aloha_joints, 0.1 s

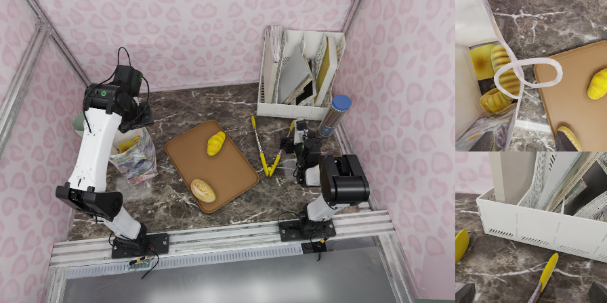R joints -5 88 13 62 -7 -4, 372 -315 105, 97 4 -24, 5 -100 5, 93. L joints -17 95 117 -91 -10 -25, 333 238 303, 38 6 -92, 18 -98 1, 53. Camera -176 -10 979, 48 -3 -88, -9 -100 -2
[-0.298, 1.665, 2.045, -1.585, -0.172, -0.435, 0.57, -0.096, 1.542, 0.235, 1.074, -0.122, -0.074, 1.00]

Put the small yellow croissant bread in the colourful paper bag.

[-0.487, 1.712, 2.017, -1.459, -0.215, -0.422, 0.59, -0.096, 1.542, 0.235, 1.074, -0.122, -0.074, 1.00]
